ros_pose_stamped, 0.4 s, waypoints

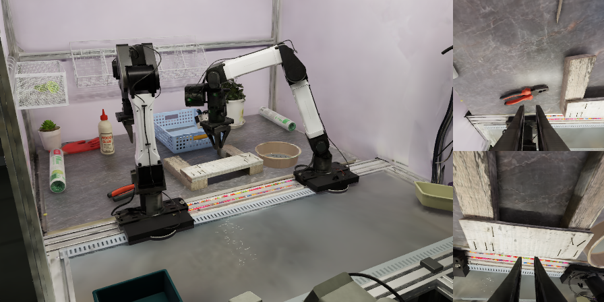R 170 16 117, -2 -3 -100, 22 -98 3, 19. L 281 274 147, -1 0 -100, -3 -100 0, 20. Camera -931 530 587, 83 -41 -38, -44 -90 0
right_pose: {position: {x: 0.1703, y: 0.0162, z: 0.1169}, orientation: {x: 0.994, y: 0.109, z: -0.011, w: 0.015}}
right_gripper: {position: 0.0193}
left_pose: {position: {x: 0.2808, y: 0.2742, z: 0.1472}, orientation: {x: -1.000, y: 0.013, z: 0.005, w: 0.001}}
left_gripper: {position: 0.0199}

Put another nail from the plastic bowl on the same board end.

right_pose: {position: {x: 0.1996, y: -0.1417, z: 0.1050}, orientation: {x: 0.964, y: 0.265, z: -0.005, w: 0.003}}
right_gripper: {position: 0.0197}
left_pose: {position: {x: 0.2809, y: 0.2743, z: 0.1470}, orientation: {x: -1.000, y: 0.013, z: 0.006, w: 0.001}}
left_gripper: {position: 0.0198}
